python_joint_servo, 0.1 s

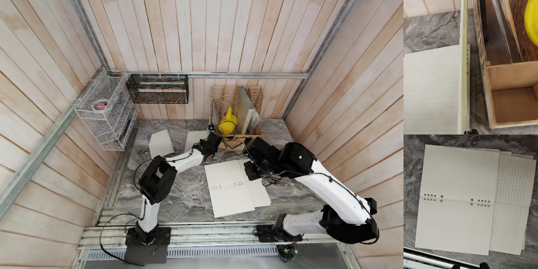R joints 54 76 98 -92 16 35, 184 -138 296, 40 11 -91, 27 -96 0, 16. L joints -42 114 83 -9 -30 -20, 454 10 131, 82 -6 -57, -11 -99 -6, 2. Camera -113 68 884, 63 -2 -77, -2 -100 1
right.servo_j([0.936, 1.329, 1.705, -1.597, 0.279, 0.610])
right.gripper.move(0.016)
left.servo_j([-0.729, 1.996, 1.441, -0.161, -0.524, -0.341])
left.gripper.move(0.002)

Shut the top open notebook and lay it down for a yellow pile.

left.servo_j([-0.608, 1.839, 1.232, 0.084, -0.211, -0.470])
left.gripper.move(0.000)
